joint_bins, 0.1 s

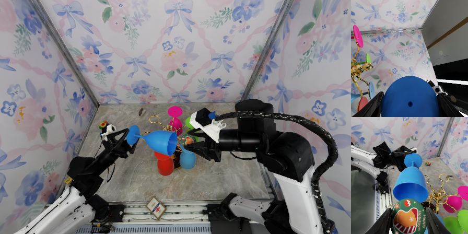R joints 37 67 115 -77 -33 -19, 128 -100 484, 26 87 -42, 96 -28 1, 48. L joints -31 39 26 38 20 -96, 209 114 393, 56 -73 39, -27 29 92, 74. Camera -107 -59 879, 64 1 -77, -1 -100 -1

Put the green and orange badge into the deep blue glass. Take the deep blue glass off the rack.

132 129 125 131 131 130 99 120 128 126 129 121 127 168
